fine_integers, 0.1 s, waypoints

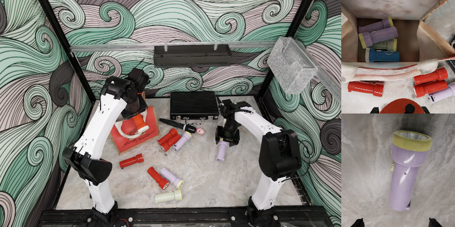R 313 -221 99, -4 6 -100, -22 -97 -5, 59. L 352 193 304, 43 13 -90, 48 -87 11, 36. Camera -161 25 879, 66 2 -75, -1 -100 -3
31257,-22095,9948,-30673,3345,699,5920,35181,19285,30399,-29423,-8021,-7154,3643

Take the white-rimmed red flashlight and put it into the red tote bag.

31140,-23102,10015,-31113,4215,134,5974,35215,19271,30445,-29303,-8108,-7285,1812
